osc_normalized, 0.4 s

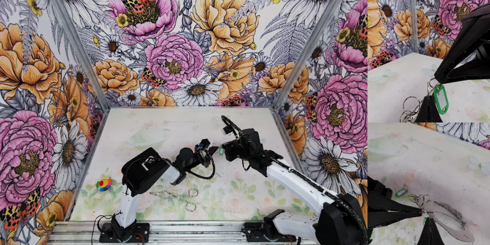R 324 -134 169, 65 42 -64, 53 -85 -2, 1. L 330 -98 139, 50 -86 -1, -86 -50 1, 2. Camera -138 58 886, 65 0 -76, 0 -100 0

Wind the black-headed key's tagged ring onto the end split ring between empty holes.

[0.015, 0.009, 0.000, 0.003, 0.008, 0.007, 1.00, -0.002, 0.001, -0.007, 0.003, 0.003, -0.002, 1.00]
